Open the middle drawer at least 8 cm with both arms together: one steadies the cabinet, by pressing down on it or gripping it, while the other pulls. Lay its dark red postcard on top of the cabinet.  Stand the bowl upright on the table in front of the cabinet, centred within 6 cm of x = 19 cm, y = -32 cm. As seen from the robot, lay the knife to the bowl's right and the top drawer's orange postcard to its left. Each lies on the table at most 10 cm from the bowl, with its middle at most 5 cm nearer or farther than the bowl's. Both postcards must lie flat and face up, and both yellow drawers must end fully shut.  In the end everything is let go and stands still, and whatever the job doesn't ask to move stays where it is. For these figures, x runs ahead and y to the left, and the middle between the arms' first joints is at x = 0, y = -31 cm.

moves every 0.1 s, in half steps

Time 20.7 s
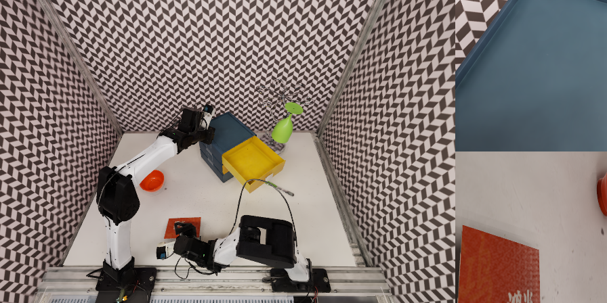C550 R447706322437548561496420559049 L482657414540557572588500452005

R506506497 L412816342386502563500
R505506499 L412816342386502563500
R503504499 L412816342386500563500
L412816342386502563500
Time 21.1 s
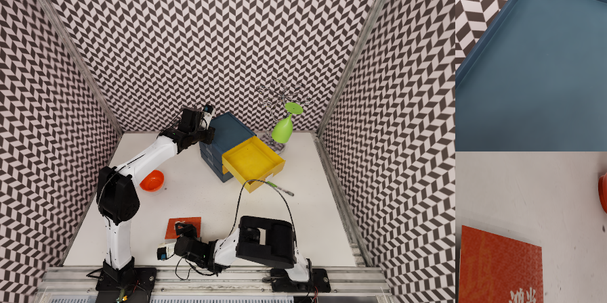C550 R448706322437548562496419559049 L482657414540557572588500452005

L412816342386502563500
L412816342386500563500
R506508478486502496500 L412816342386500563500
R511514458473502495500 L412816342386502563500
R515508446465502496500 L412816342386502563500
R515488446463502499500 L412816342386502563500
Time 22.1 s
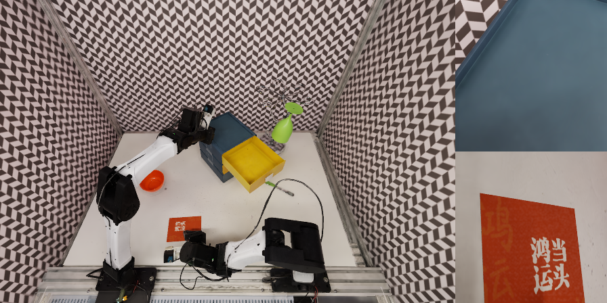C550 R460701313440560553502435576049 L482657414540557572588500452005

R648428513467524504500 L412816342386502563500
R655430517466526503500 L412816342386502563500
R656438510465524500500 L412816342386502563500
R659446505463522497500 L412816342386502563500
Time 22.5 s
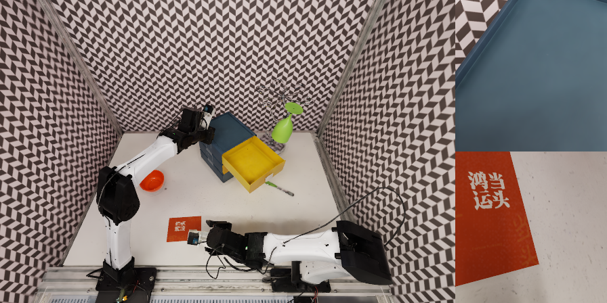C550 R481685317441561554519446582049 L482657414540557572588500452005

R656452503462520498500 L412814342386500563500
R654454502461518500500 L412816342386502563500
R645458511460516509500 L412816342386502563500
R634452521462514517500 L412814342386502563500
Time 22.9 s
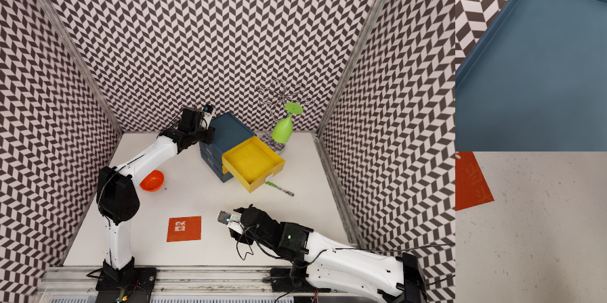C550 R502675322444564553534459585049 L482657414540557572588500452005

R621450543468518530521 L412816342386502563500
R609448555474518536521 L412816342386502563500
R598462569480520542511 L412816342386502563500
R591468579484520544500 L412816342386502563500
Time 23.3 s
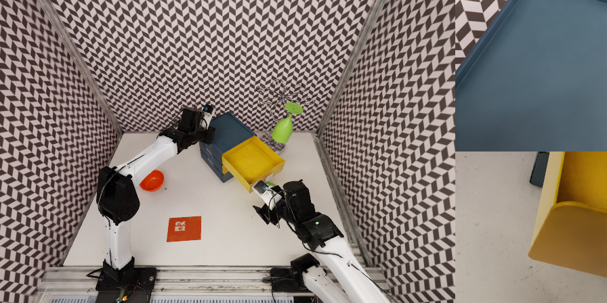C550 R530669339452562562567481572070 L482657414540557572588500452005

R573472578490518541500 L412816342386502563500
R561466578498516538500 L412816342386502563500
R528452575512510530500 L412814342386502563500
R508446577518506525500 L412816342386500563500
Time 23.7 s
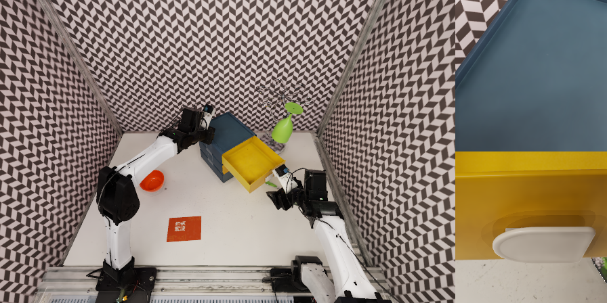C550 R542673351453562563580499560070 L482657414540557572588500452005

R470436587527502521500 L412816342386502563500
R444436599533500519500 L412816342386502563500
R423440608534498520500 L412816342386500563500
R422442614536500519500 L412816342386502563500
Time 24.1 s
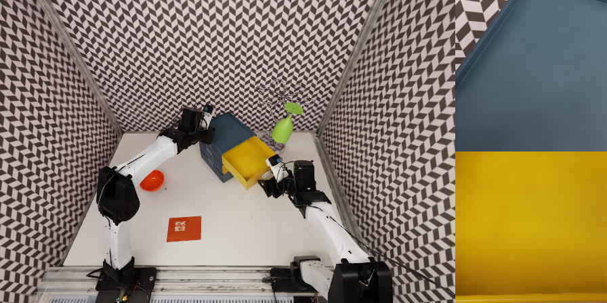C550 R533673364448554566579502561070 L482657414540557572588500452005

R423442619536504519500 L412816342386502563500
R422436621537504520500 L412816342386502563500
R425438616536502519500 L412816342386502563500
R428442611532502516500 L412814342386502563500
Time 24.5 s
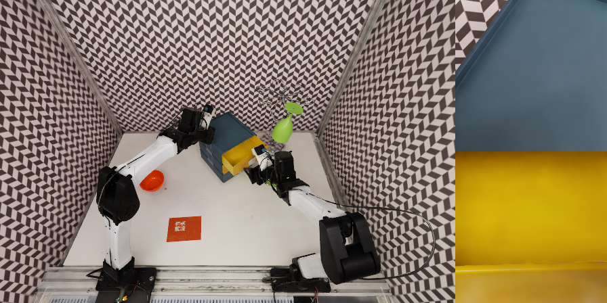C550 R520674380445545570579502561070 L482657414540557572588500452005

R437446595525502512500 L412816342386502563500
R444448583520500509500 L412816342386502563500
R458450564517500507500 L412816342386502563500
R466452550513498505500 L412816342386502563500
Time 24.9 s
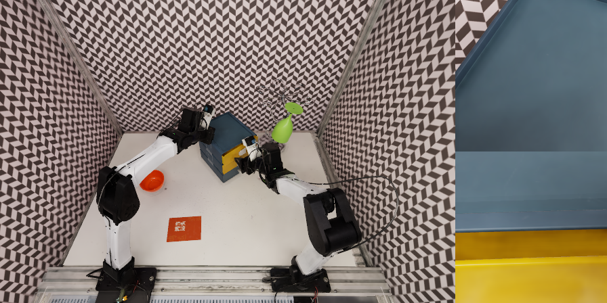C550 R512673392444540572579502561070 L482657414540557572588500452005

R480458530511498504500 L412816342386502563500
R488462521510498503500 L412816342386502563500
R493464512511498502500 L412816342386502563500
R491462511512498503500 L412816342386502563500
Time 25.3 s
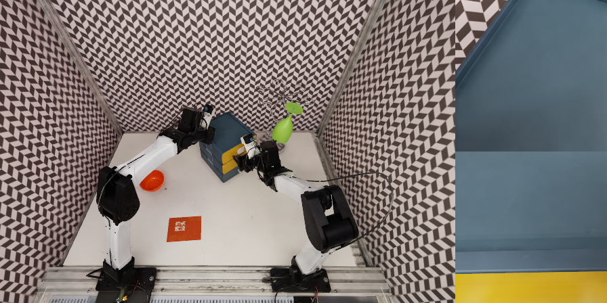C550 R511673393444540573579502561070 L482657414540557572588500452005

R500466500514498504500 L412816342386502563500
R509470489514498504500 L412816342386502563500
R512494488516498505500 L412816342386502563500
R513512489516498505500 L412816342386502563500
R506532497514498504500 L412816342386502563500
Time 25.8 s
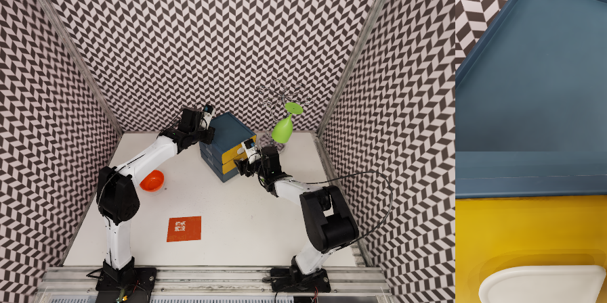C550 R512677391443538573579501561070 L482657414540557572588500452005

R502550504512498503500 L412814342386502563500
R497552512506498501500 L412816342386502563500
R493540517504498500500 L412816342386502563500
R493504517508498502500 L412816342386502563500
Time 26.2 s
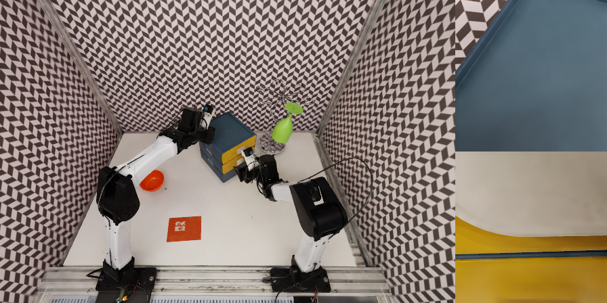C550 R511690391444540573579502561070 L482657414540557572588500452005

R496482514510498503500 L412816342386502563500
R499472513510498503500 L412816342386502563500
R500476512508498502500 L412816342386502563500
R501478510506498501500 L412816342386502563500
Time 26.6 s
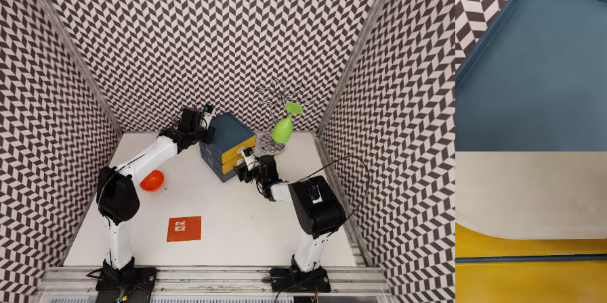C550 R511689392444538573579501561070 L482657414540557572588500452005

R499478509506498501500 L412816342386502563500
R498480508506498501500 L412816342386502563500
R496482507506498501500 L412816342386502563500
R498484503 L412814342386502563500
R499490502 L412816342386502563500
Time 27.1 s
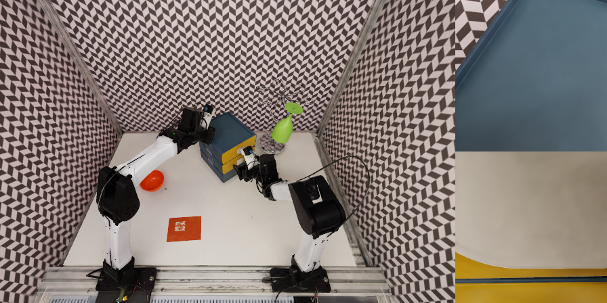C550 R511688392443537574579501561070 L482657414540557572588500452005

R500494500 L412816342386502563500
R500494500 L412816342386502563500
R500494500 L412816342386502563500
R502494501 L412816342386502563500
R502494501 L412816342386502563500
R502494501 L412816342386502563500
R502496501 L412816342386502563500
R500496500 L412816342386502563500
R500496500 L412816342386502563500
R502496501 L412816342386502563500
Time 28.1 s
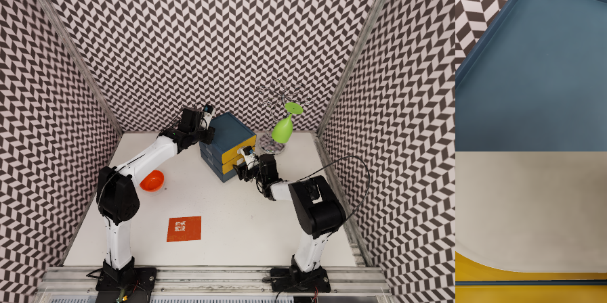C550 R511687392443536573579500562070 L482657414540557572588500452005

L412816342386502563500
L412816342386502563500
L412814342386502563500
L412816342386502563500
R500500500500500500460 L412816342386502563500
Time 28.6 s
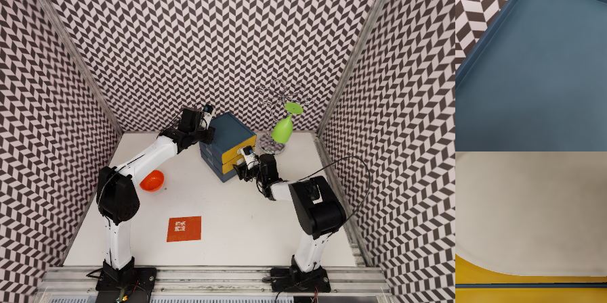C550 R511687392443536574579500562061 L482657414540557572588500452005

R500500500500500500460 L412816342386502563500
R508498486500498500460 L412816342386502563500
R514498471500496500463 L412816342386502563500
R535498440500496500463 L412816342386502563500
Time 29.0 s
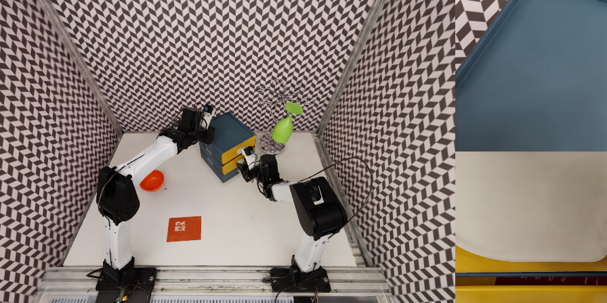C550 R512687392443536574579500561038 L482657414540557572588500452005

R553500418500494500463 L412816342386502563500
R565502401499494502490 L412816342386502563500
R565504397499494502490 L412816342386502563500
R566506395499494502490 L412816342386502563500
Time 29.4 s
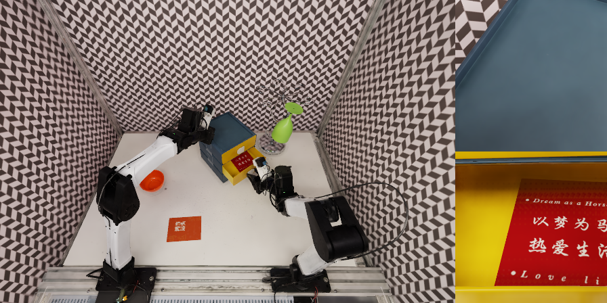C550 R524687376443537573579500561038 L482657414540557572588500452005

R566506395499494502490 L412816342386502563500
R559506407499494502490 L412816342386502563500
R552506419 L412816342386502563500
R540502444501498503490 L412816342386502563500
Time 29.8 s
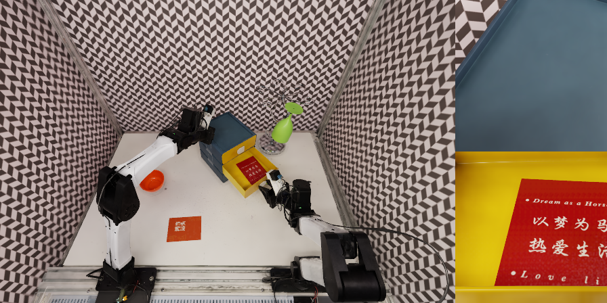C550 R535687362443537573579500562038 L482657414540557572588500452005

R529498462 L412816342386502563500
R516498481 L412816342386500563500
R507498492 L412816342386502563500
L412816342386502563500
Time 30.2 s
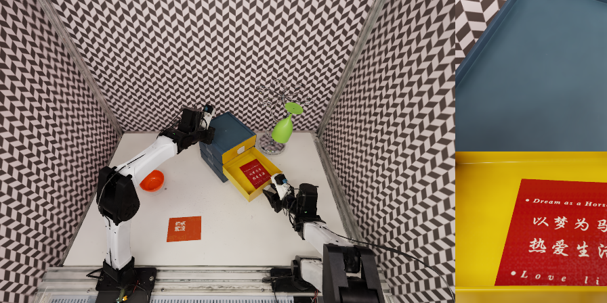C550 R538687358442537573579500562038 L482657414540557572588500452005

L412816342386502563500
L412816342386502563500
L412816342386502563500
L412816342386502563500
L412814342386502563500
L412816342386502563500
L412816342386502563500
L412816342386502563500
R498502496499500502523 L412816342386502563500
R496508491496500502523 L412816342386502563500
R505506475488500500521 L412816342386500563500
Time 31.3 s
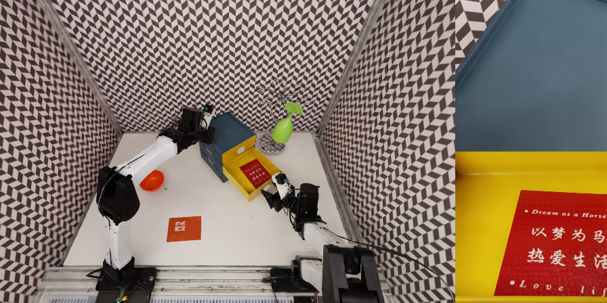C550 R538684359442533574578499562059 L482657414540557572588500452005

R515520458476500497500 L412814342386502563500
R517508455460504486500 L412816342386502563500
R513494459447504476500 L412816342386502563500
R502474480442504464500 L412814342386500563500
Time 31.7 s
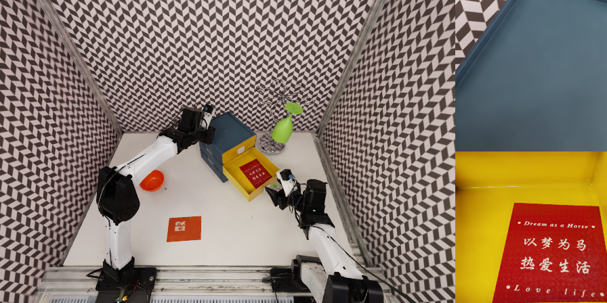C550 R541674357445538575580498560059 L482657414540557572588500452005

R499482490437506456500 L412816342386500563500
R479520504429508451496 L412816342386502563500
R471548518424510448500 L412816342386502563500
R455574536426508445500 L412816342386500563500
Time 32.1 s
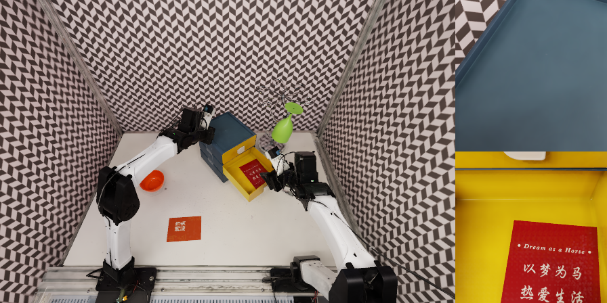C550 R533664366453560565579497561056 L482657414540557572588500452005

R449584551429508442500 L412814342386502563500
R455604545442508449500 L412816342386502563500
R464618534452506456500 L412816342386502563500
R485622510461506463500 L412816342386502563500
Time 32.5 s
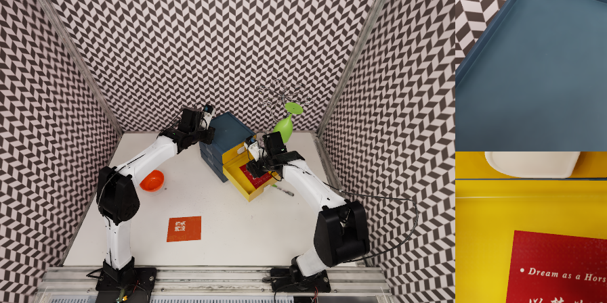C550 R523675378466580549579497561056 L482657414540557572588500452005

R492612502469502470500 L412816342386500563500
R500590488476500477500 L412816342386500563500
R503572483483498481500 L412816342386502563500
R503550479489498484500 L412816342386502563500
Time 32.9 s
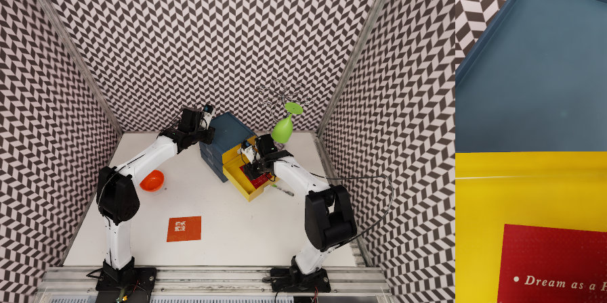C550 R522684380471585544580496560056 L482657414540557572588500452005

R504546474488496486500 L412816342386502563500
R506546471484496484500 L412816342386502563500
R506544471484496484500 L412816342386502563500
R506542471484496484500 L412816342386502563500
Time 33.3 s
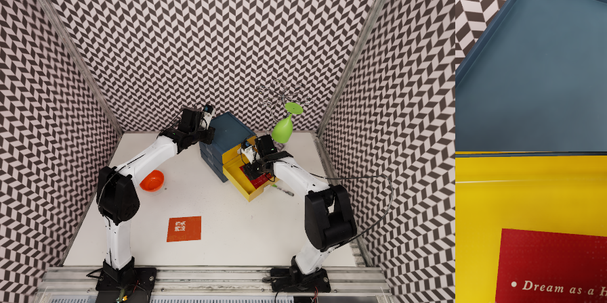C550 R522685381471584545580496560056 L482657414540557572588500452005

R504544470484496484500 L412816342386502563500
R506540471483496485500 L412816342386500563500
R507532472485496489500 L412816342386502563500
R509520480491498492500 L412816342386502563500
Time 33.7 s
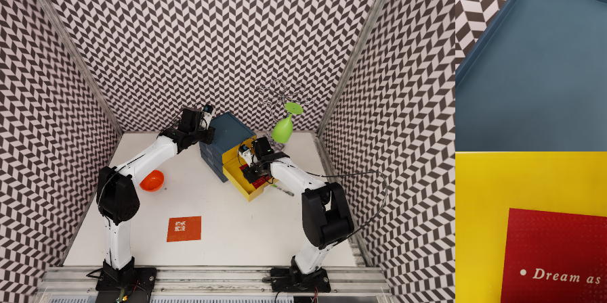C550 R522689378475588540579495561056 L482657414540557572588500452005

R505508487496498495500 L412816342386500563500
R501502494 L412816342386502563500
L412816342386502563500
R497496501 L412816342386502563500
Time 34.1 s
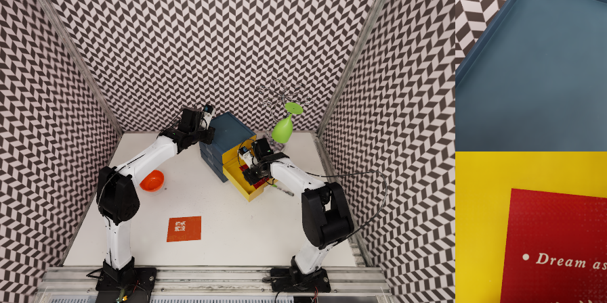C550 R522690377476589538579495561056 L482657414540557572588500452005

R499496502 L412816342386502563500
R499496502 L412816342386500563500
R499496502 L412816342386500563500
R499496502 L412816342386502563500
L412816342386502563500
R499496502 L412816342386500563500
R499496502 L412816342386502563500
R499496502 L412816342386502563500
R499496502 L412816342386502563500
R499496502 L412816342386502563500
R499496502 L412816342386502563500
R499496502 L412816342386502563500
R500508500 L412816342386502563500
R501520498 L412816342386500563500
R506528490496500500500 L412816342386502563500
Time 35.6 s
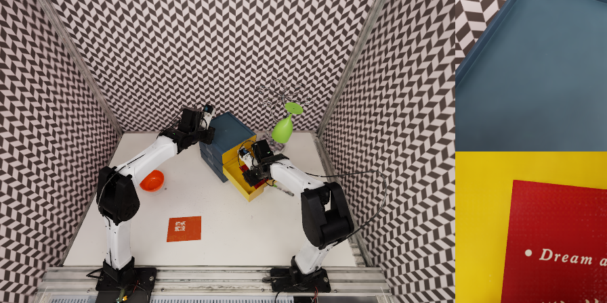C550 R523692376476589538579495561056 L482657414540557572588500452005

R511528485492500498500 L412816342386502563500
R509520489493500496500 L412816342386500563500
R508520486493500496500 L412816342386500563500
R525518501495500493500 L412816342386502563500
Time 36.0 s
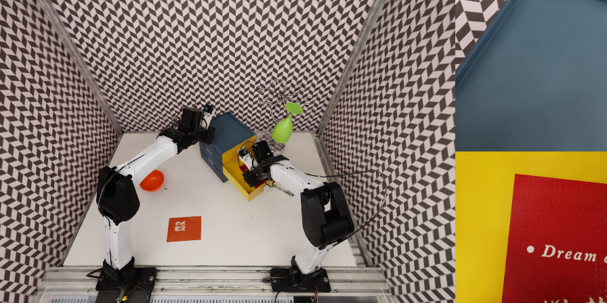C550 R522693376476589538579495562056 L482657414540557572588500452005

R543516514496502491500 L412816342386502563500
R553514524497504489500 L412816342386502563500
R561514534499508490500 L412816342386502563500
R545508531501506491500 L412816342386500563500
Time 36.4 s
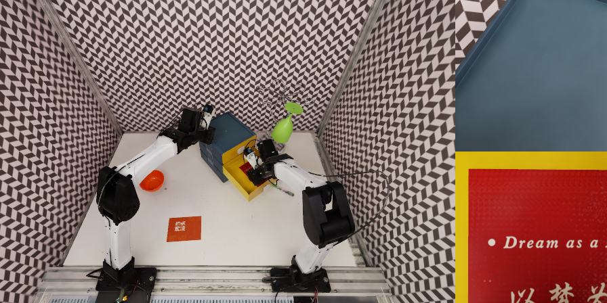C550 R527693378477589539579494561056 L482657414540557572588500452005

R527504525501504494500 L412816342386500563500
R520496521502504492500 L412816342386502563500
R521488519503506490500 L412816342386502563500
R525476517506506485500 L412816342386500563500
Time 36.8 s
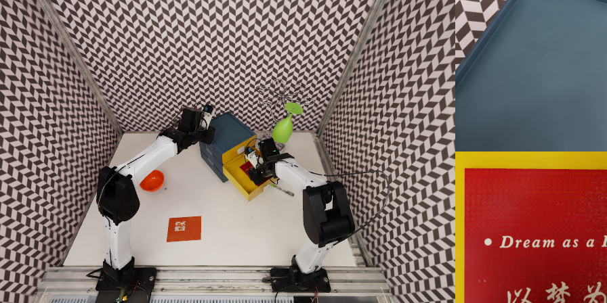C550 R528692379477589539578493562056 L482657414540557572588500452005

R528464516507506481500 L412816342386502563500
R534448518510506476500 L412816342386500563500
R538432518513506473500 L412816342386500563500
R546424525518506473500 L412816342386502563500
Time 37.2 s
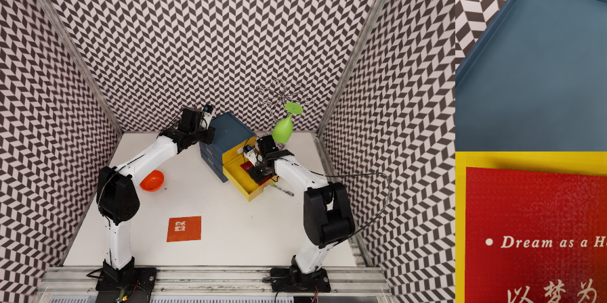C550 R528688379481590540577489563056 L482657414540557572588500452005

R553418529519506472500 L412816342386502563500
R554424534516506477494 L412816342386502563500
R552430538514506480494 L412816342386500563500
R556446540510506487491 L412816342386502563500
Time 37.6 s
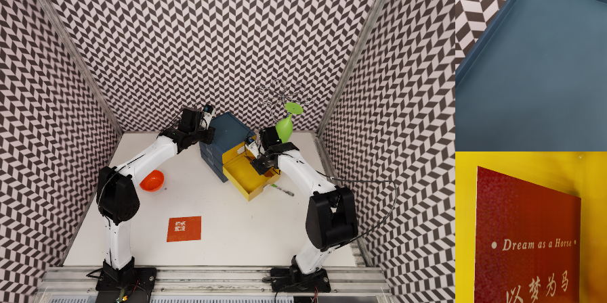C550 R532677383486587547576479562050 L482657414540557572588500452005

R554458539505504491494 L412816342386502563500
R533484522500502496486 L412816342386500563500
R516508509497500498489 L412816342386500563500
R504522498494500499460 L412816342386502563500
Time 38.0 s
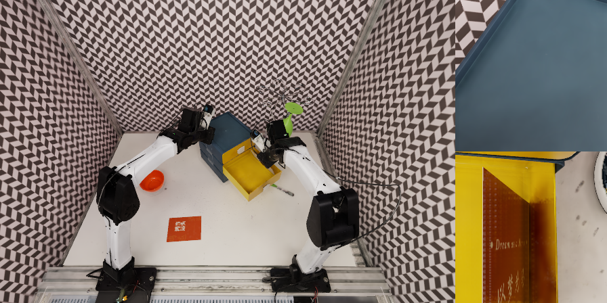C550 R537672387488585551576475560025 L482657414540557572588500452005

R503524495491500499465 L412816342386502563500
R503506495491500499487 L412816342386502563500
R503490495491500499500 L412816342386502563500
R504476498494500499500 L412816342386500563500
